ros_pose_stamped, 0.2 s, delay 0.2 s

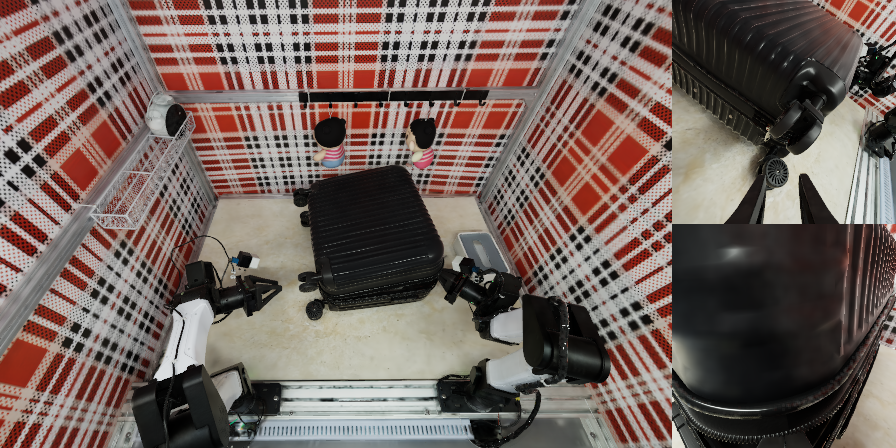R 303 -232 144, 67 73 -9, 74 -67 4, 0. L 231 219 191, 42 -85 -31, -74 -52 42, 23. Camera -121 55 878, 64 0 -77, -1 -100 -1
right_pose: {position: {x: 0.3034, y: -0.2321, z: 0.1442}, orientation: {x: -0.669, y: -0.311, z: -0.624, w: 0.258}}
right_gripper: {position: 0.0000}
left_pose: {position: {x: 0.2314, y: 0.2195, z: 0.1914}, orientation: {x: 0.767, y: -0.258, z: 0.416, w: 0.416}}
left_gripper: {position: 0.0230}

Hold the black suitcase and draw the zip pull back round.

right_pose: {position: {x: 0.2741, y: -0.2446, z: 0.1200}, orientation: {x: -0.680, y: -0.309, z: -0.598, w: 0.292}}
left_pose: {position: {x: 0.2511, y: 0.2350, z: 0.1509}, orientation: {x: 0.687, y: -0.406, z: 0.446, w: 0.406}}
left_gripper: {position: 0.0240}
